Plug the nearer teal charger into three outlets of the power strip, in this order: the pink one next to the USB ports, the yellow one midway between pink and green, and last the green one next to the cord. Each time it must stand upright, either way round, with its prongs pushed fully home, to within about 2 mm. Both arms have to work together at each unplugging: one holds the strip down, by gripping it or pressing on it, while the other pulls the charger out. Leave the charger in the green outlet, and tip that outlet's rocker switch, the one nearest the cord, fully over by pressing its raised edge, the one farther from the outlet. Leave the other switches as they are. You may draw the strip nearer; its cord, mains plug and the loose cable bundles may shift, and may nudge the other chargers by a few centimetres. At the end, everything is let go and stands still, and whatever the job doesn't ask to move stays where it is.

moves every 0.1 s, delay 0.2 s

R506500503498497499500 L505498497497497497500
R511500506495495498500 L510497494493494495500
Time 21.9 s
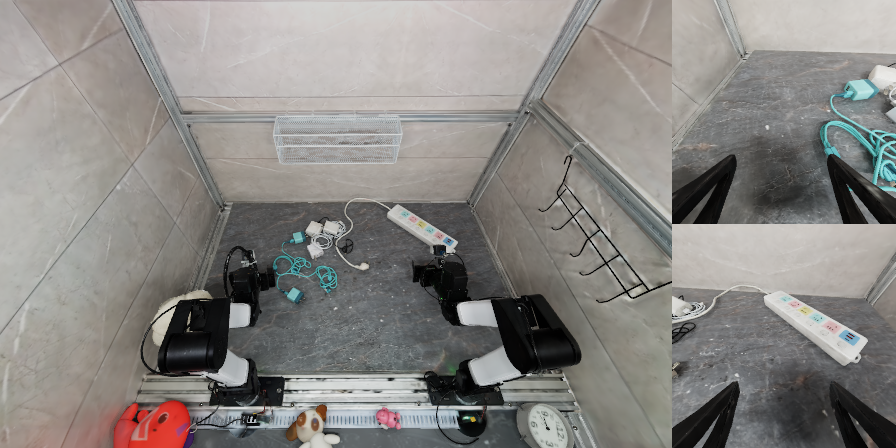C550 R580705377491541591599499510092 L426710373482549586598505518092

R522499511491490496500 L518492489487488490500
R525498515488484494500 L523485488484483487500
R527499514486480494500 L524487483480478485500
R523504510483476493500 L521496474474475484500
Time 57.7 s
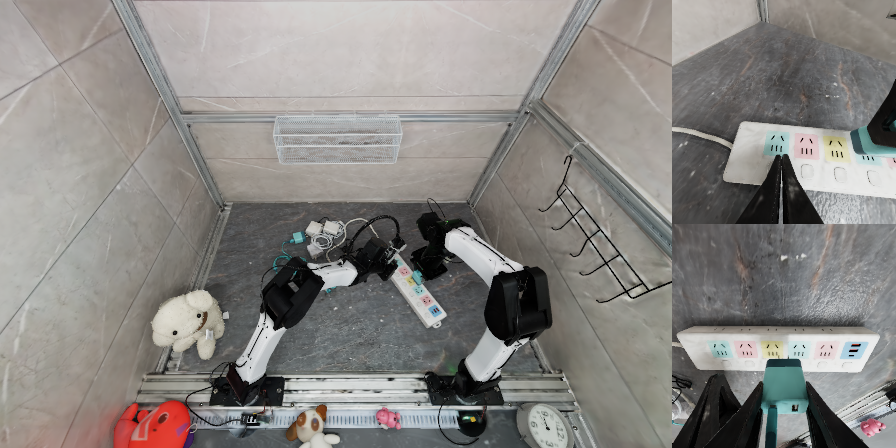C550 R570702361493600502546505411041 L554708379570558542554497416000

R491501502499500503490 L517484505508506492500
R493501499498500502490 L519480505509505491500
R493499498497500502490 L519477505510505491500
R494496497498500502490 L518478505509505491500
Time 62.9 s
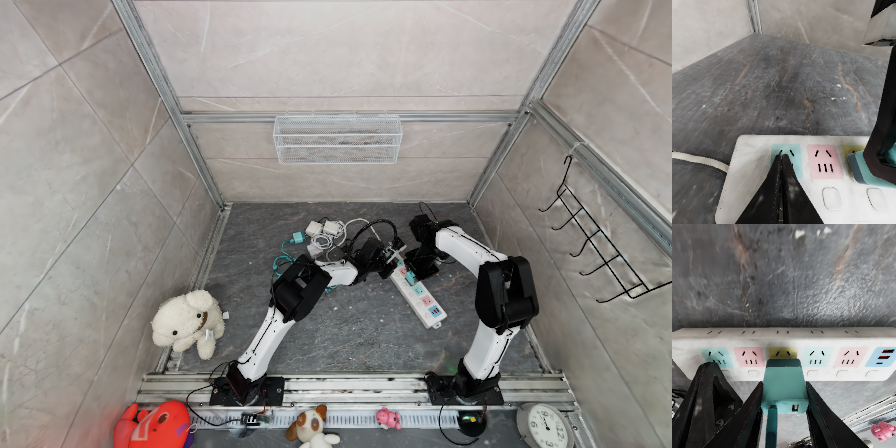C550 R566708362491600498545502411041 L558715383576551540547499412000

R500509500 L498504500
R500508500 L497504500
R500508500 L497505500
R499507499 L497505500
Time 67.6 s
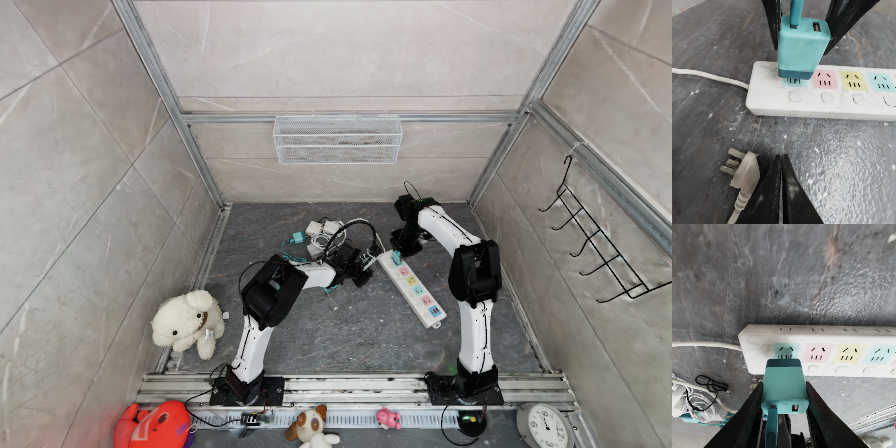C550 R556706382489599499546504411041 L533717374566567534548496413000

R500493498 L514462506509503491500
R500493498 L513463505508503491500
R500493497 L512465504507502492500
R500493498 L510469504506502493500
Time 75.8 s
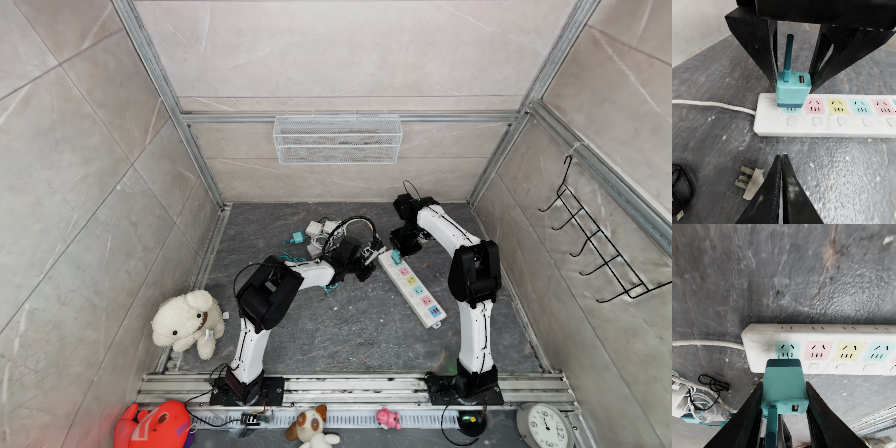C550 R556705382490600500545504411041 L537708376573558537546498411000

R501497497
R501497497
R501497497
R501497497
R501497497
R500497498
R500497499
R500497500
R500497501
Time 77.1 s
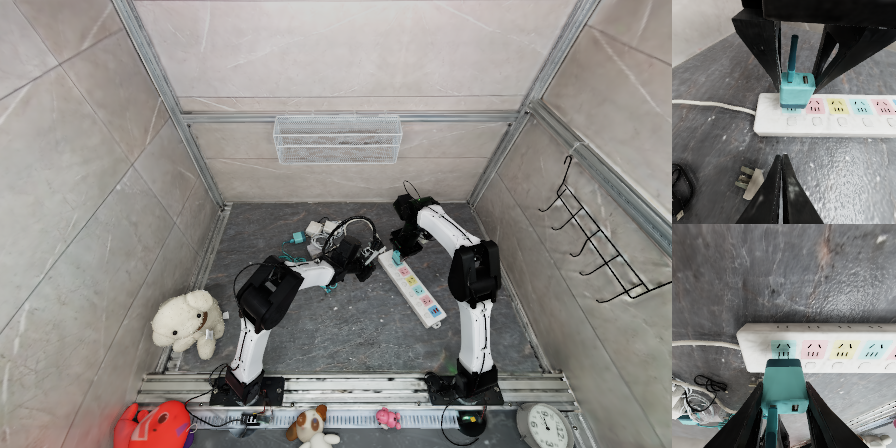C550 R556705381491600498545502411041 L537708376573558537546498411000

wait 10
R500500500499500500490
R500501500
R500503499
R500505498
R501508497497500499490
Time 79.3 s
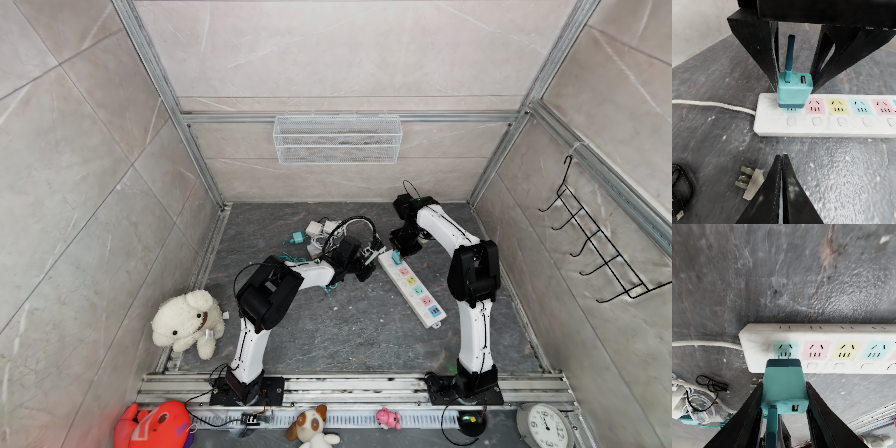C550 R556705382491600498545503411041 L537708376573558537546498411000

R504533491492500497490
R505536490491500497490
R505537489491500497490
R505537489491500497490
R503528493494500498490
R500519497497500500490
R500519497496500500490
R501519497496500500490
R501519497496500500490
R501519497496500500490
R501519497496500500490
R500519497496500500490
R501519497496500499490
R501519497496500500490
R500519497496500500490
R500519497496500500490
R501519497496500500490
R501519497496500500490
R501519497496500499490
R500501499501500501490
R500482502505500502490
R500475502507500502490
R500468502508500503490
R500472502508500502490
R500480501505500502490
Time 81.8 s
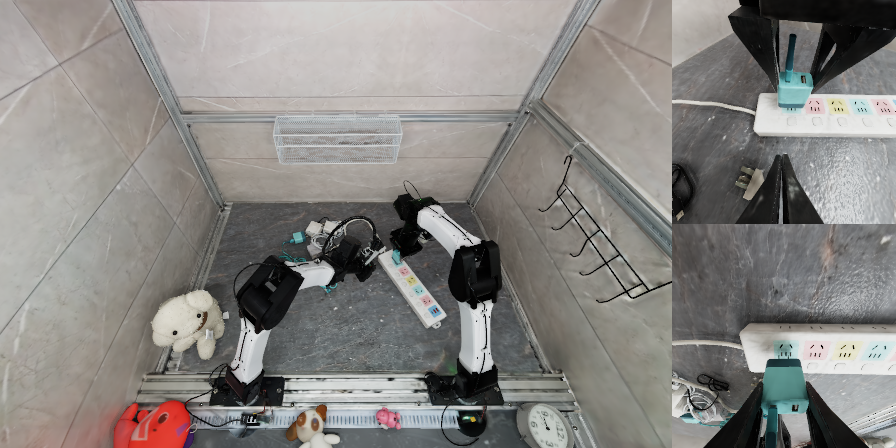C550 R556703382490599500545505411041 L537708376573558537546498411000

R502492496501500501490
R504499491497500500490
R503502492496500500490
R502506493495500499490
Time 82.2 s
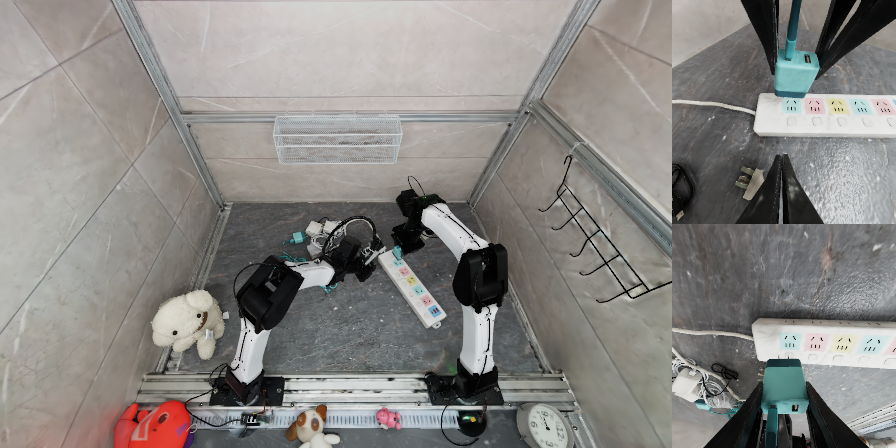C550 R556699382488599505545510411041 L537708376573558537546498411000

R501507497496500500490
R499508501497500500490
R499512502496500500490
R499517501495500499490
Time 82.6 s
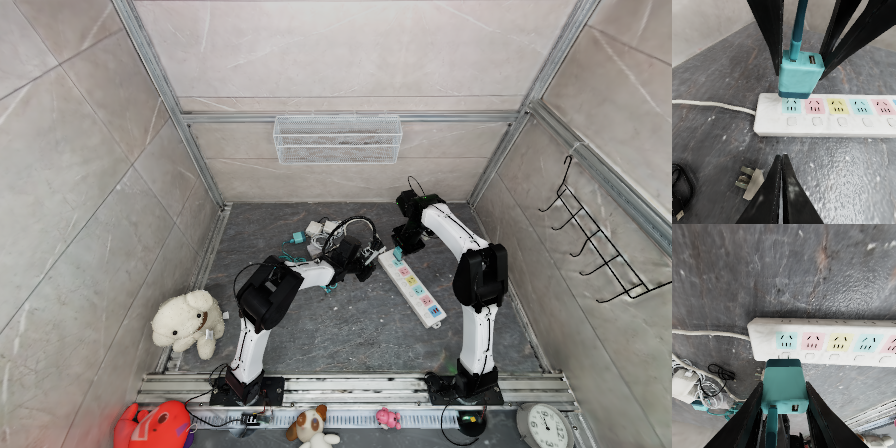C550 R556699382489599503545508411041 L537708376573558537546498411000

R500519498494500499490
R501518497494500499490
R501515497495500499490
R500513497495500499490
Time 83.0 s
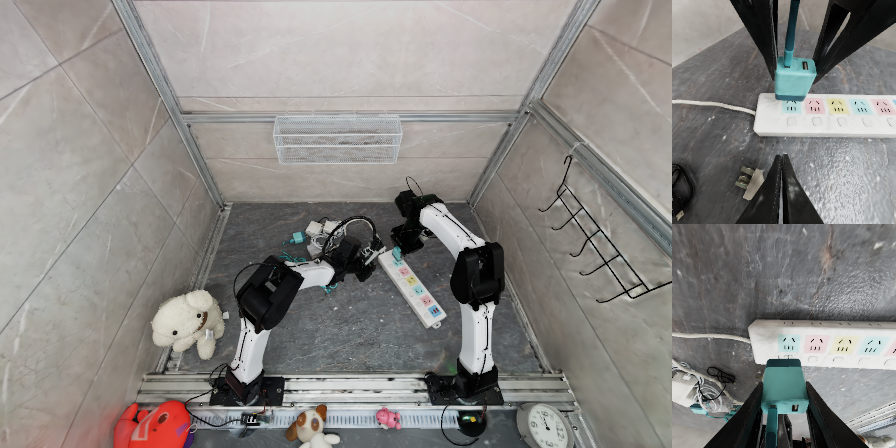C550 R556701383489599502545507411041 L537708376573558537546498411000

R500511497496500499490
R500510497496500500490
R501509497496500500490
R501509497496500500490
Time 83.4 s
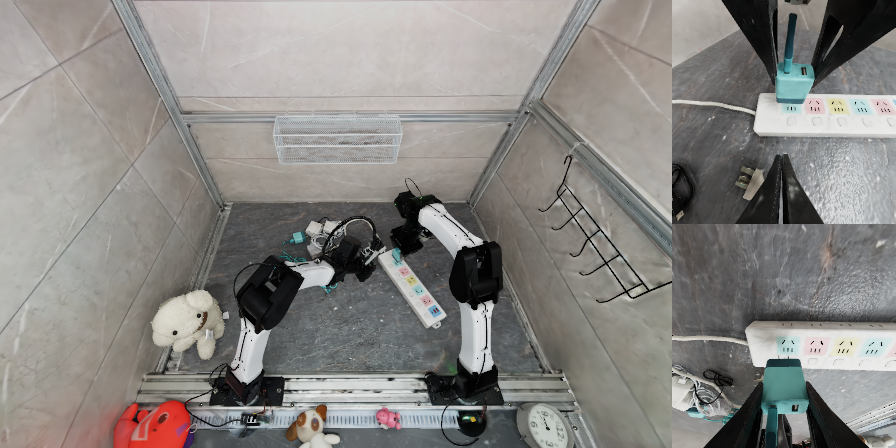C550 R556702382490599501545505411041 L537708376573558537546498411000

R500509497496500500490
R500508497497500500490
R500504498
hold
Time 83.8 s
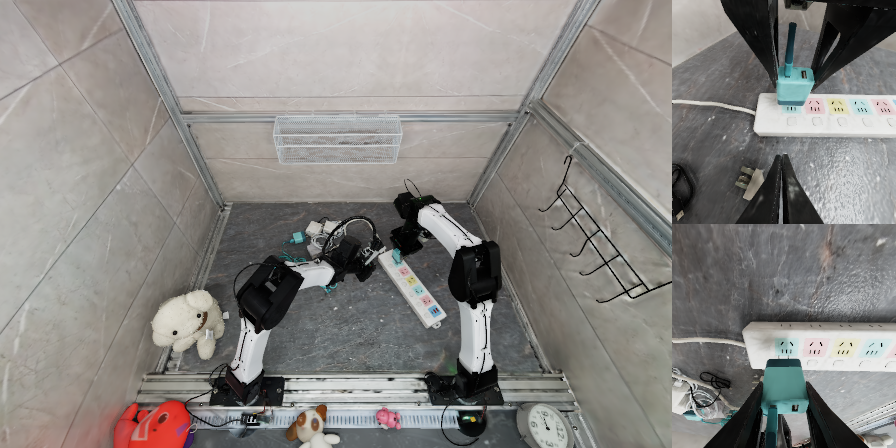C550 R556703382490600499545503411041 L537708376573558537546498411000

hold
hold
hold
hold
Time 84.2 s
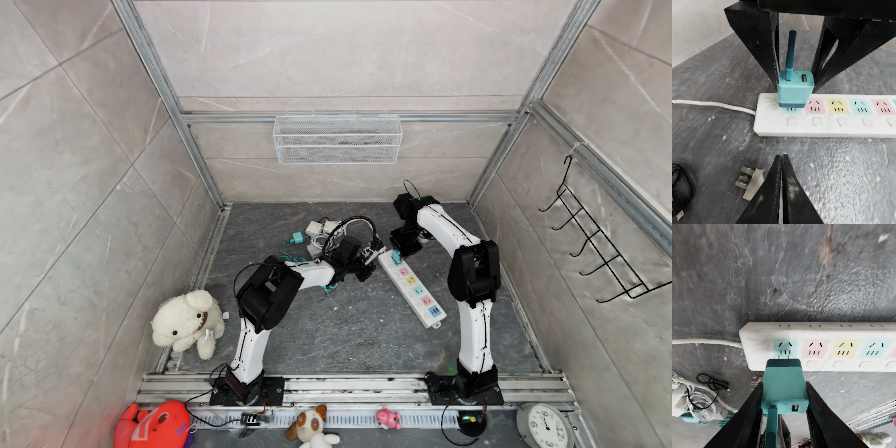C550 R556704382490599498545503411041 L537708376573558537546498411000

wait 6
R501501500
R501502499
R501504499499500499490
R501506499
R501508498498500499490
R501510498497500498490
R501513498496500498490
R501514498496500498490
R501517498
R502519498
R503520496
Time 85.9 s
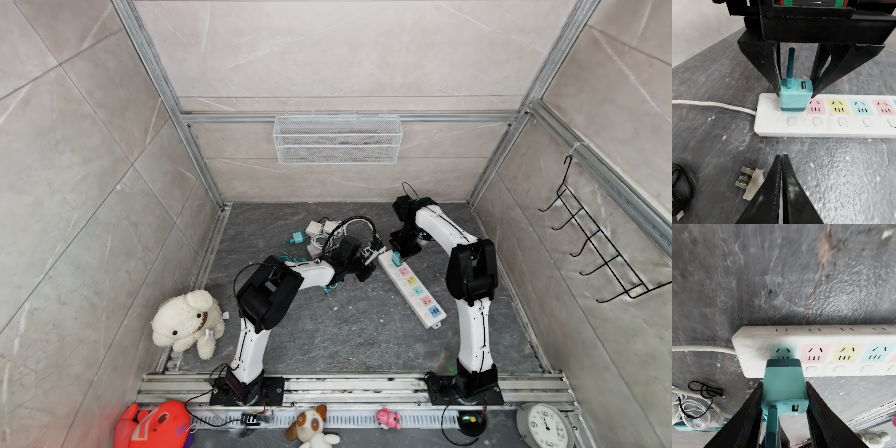C550 R556707381491599495545499411041 L537708376573558537546498411000

R504520495497500498490
R504519494496500497490
R505521492495500496490
R505522492495500496490
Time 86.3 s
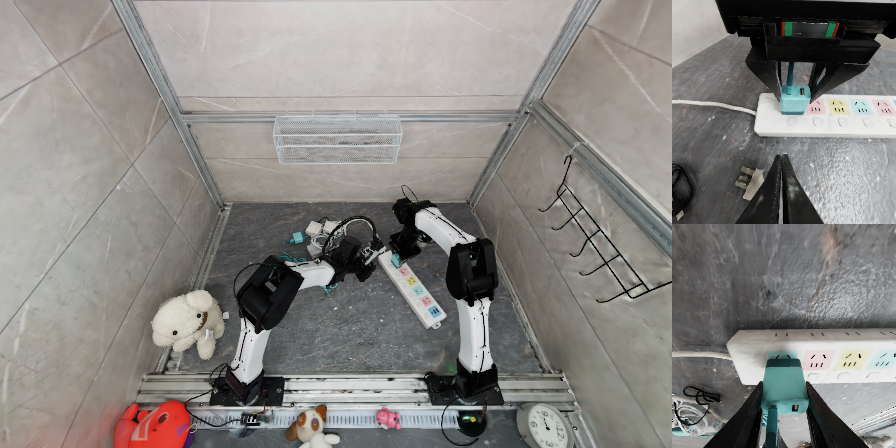C550 R556710381490599495544500410041 L537708376573558537546498411000

R505522492494500496490
R503513496497500498490
R501503500500500499490
R501504499
R501504499
R501504499
R501504499
R501504499
R501504499
R501504499
R501504499
R501504499
R501504499
R501504499
R501504499
R501504499
R501501500500500500532
R500498500500500500532
R500494500500500500528 L505500501
R499488502 L509501503
R507478505 L518502507501500500500
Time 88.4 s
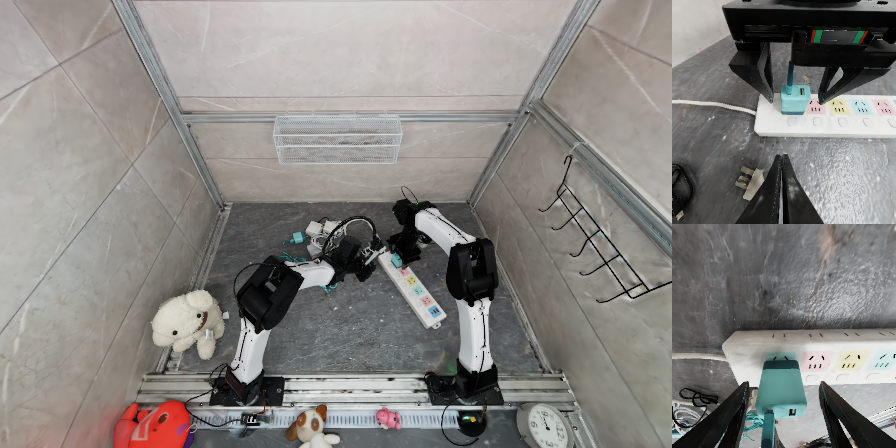C550 R557711381491599494544499410071 L537708376573558537546498411000

R514468508 L526503509501500499500
R526467509504500500500 L531504508
R534473505505499500500 L531504508501499499500
R539480499506499500500 L526503508
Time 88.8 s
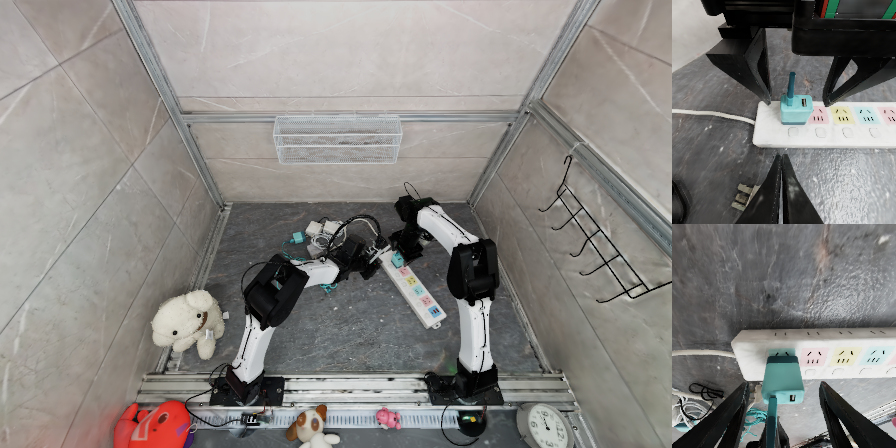C550 R559706382490599496544500410072 L542708378574557537546499411000

R539476499509498500500 L521503507
R533471504512497501500 L512505505
R526471509513496501500 L505508502
R514477510511496501500 L501510499498499502500
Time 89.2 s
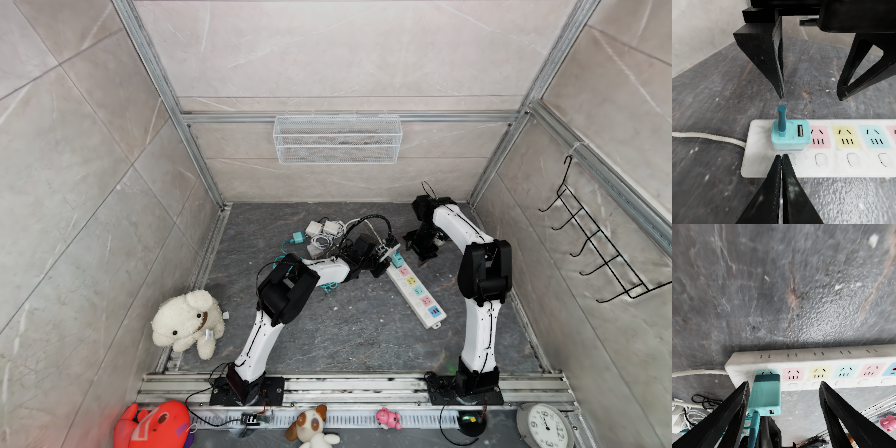C550 R572705381491599495541499409072 L551709381575554538545501411000

R505482508508496501500 L500510499
R500483507507497500500 L501508499
R499483506507498500500 L501506499
R499483506506498500500 L501505499
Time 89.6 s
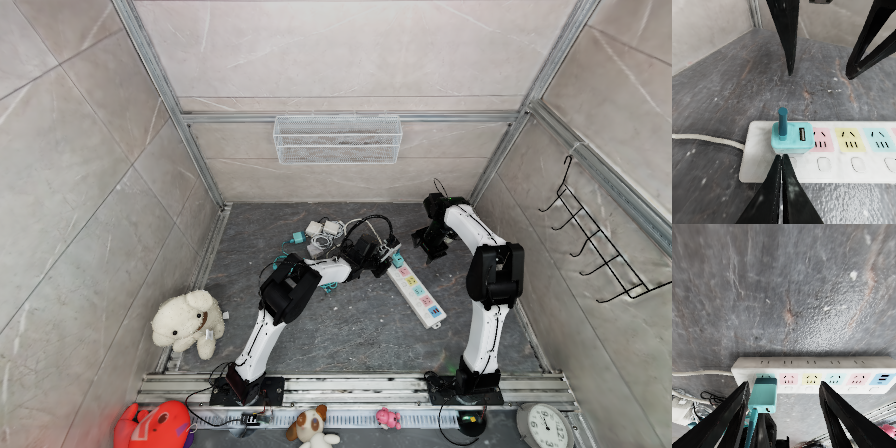C550 R577703382490600500543504410072 L551710381574555538546500411000

R499483506506498501500 L501504499
R499483505506499501500 L501504499
R499486505505499501500 L501503499
R499491504504500500500 L501502499
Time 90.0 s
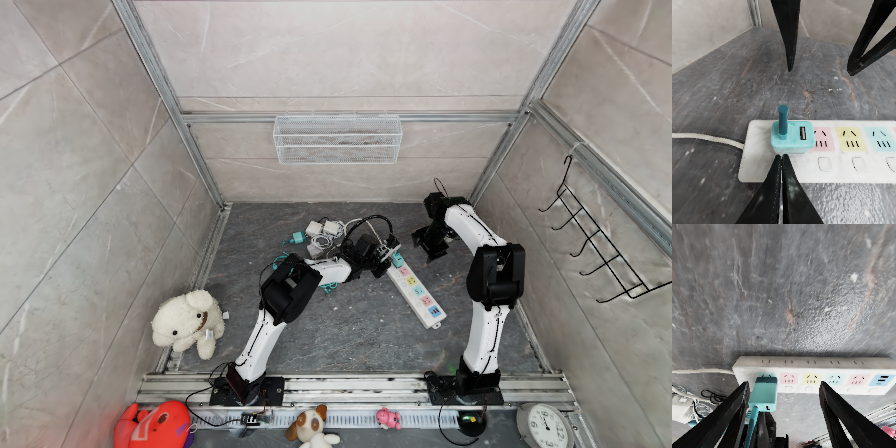C550 R577702382490600501544505410072 L551710381574555538546500411000

R499497503
R500500503
hold
hold
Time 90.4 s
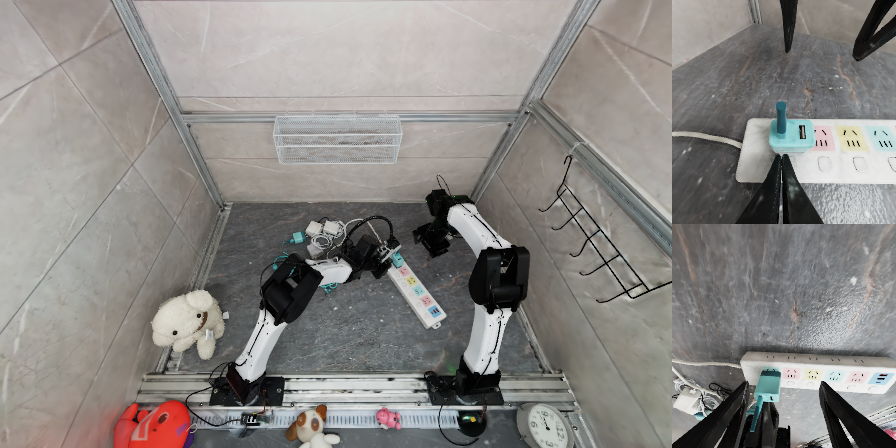C550 R577699383490599505544509411072 L551711381573556538546500411000

hold
R500502500
R500502500
R500502500
R500502500
R500502500
R500502500
L501501499
L502503498
L501506498499500501500
L501508498
L500509499
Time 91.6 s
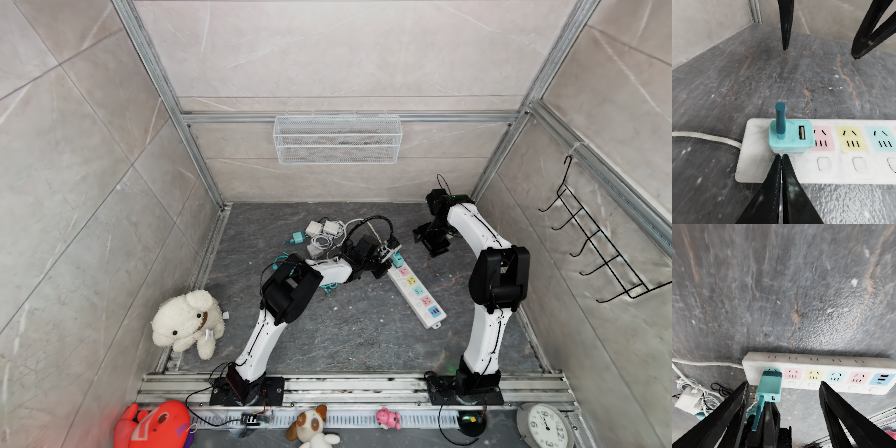C550 R577698383490599506544510411072 L551712381573556538546500411000

L499509499499500501500
L495516497496499504500
L491524494494499506500
L487531491492499508500
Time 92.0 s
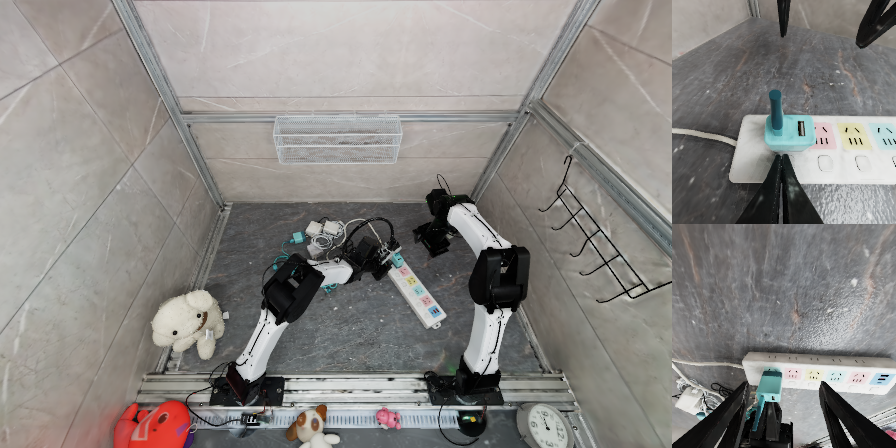C550 R577698383490599506544510411072 L551714380573558537546499411000

L483538488490499510500
L479544485489498512500
L477549483487498513500
L475552482487498514500
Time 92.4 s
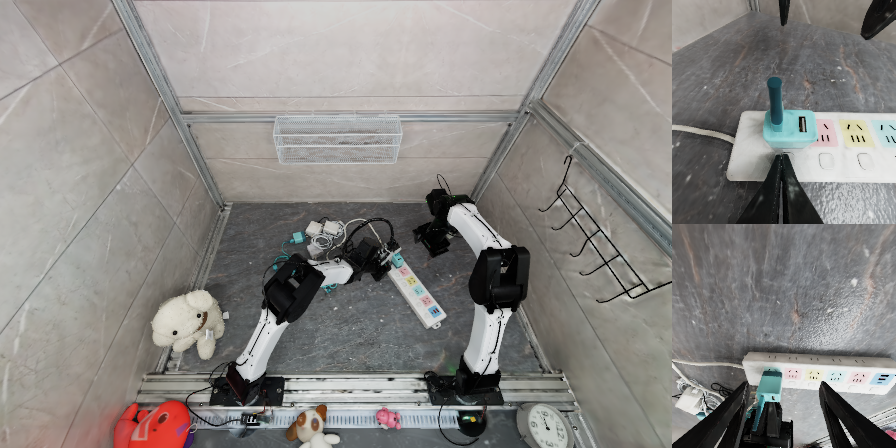C550 R577698383490599506544510411072 L551715380572559537546499411000

L474554480486498515500
L474554481486498514500
L474553481486498514500
L483538487490499510500
L491522493495500505500
L494498496500500500500
L496475499504500496500
L493462498506500494500
L490448497508500492500
L486450494506501494500
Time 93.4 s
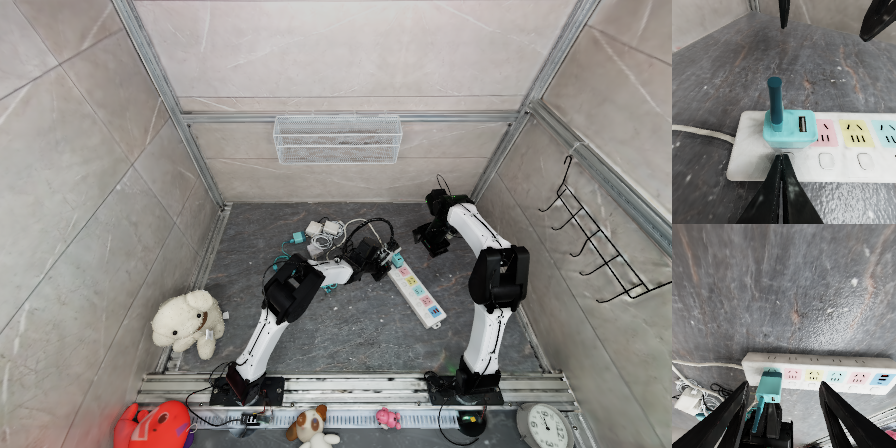C550 R577699383490599506544510411072 L551715380572559537546499411000

L484458492504501496500
L483472490501502499500
L480487488497502502500
L482493490497502503500
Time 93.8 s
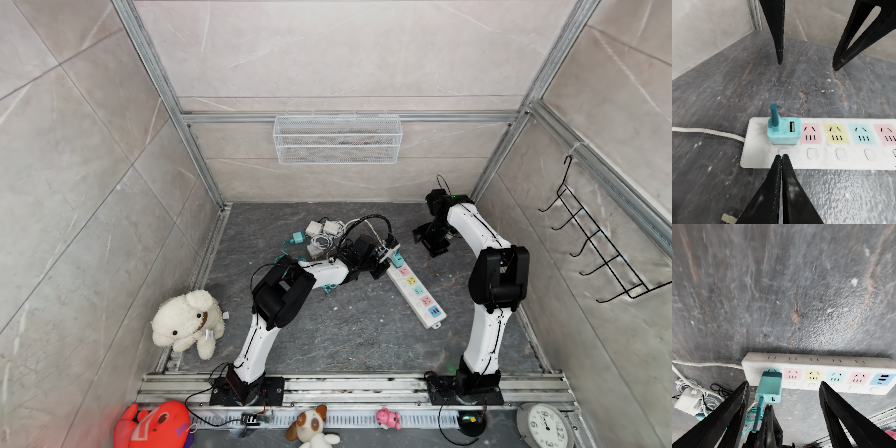C550 R577699383490599506544510411072 L549705378574555539546500411000

L484493492498502502500
L488490494
L491487496
L492486497
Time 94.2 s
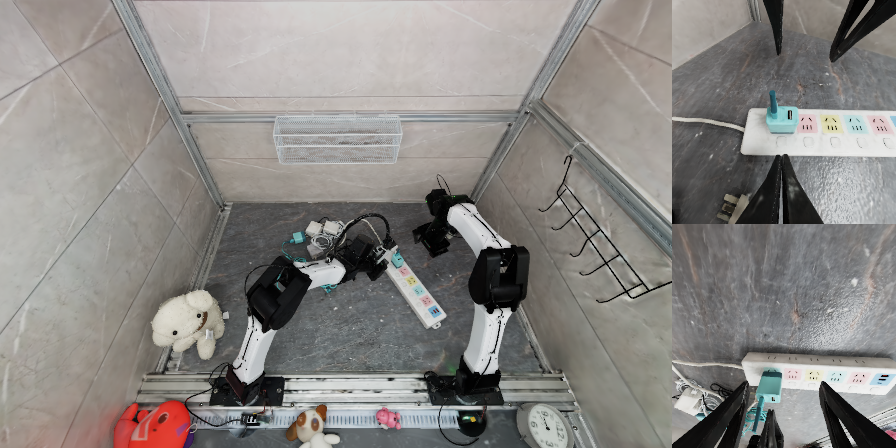C550 R577699383490599506544510411072 L546706375572559536546498411000

L492485498
L494486499
L497491500
L499499499
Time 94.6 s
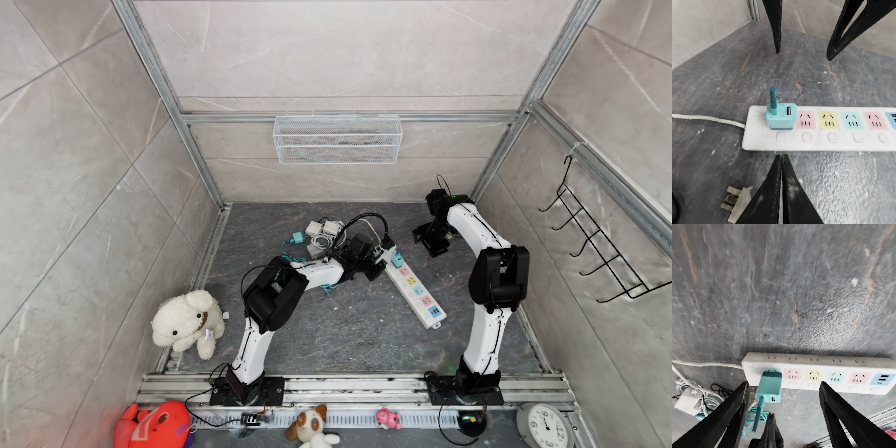C550 R577699383490599506544510411072 L544705375572559536546498411000

L500504498
L500504499
L500502500
hold
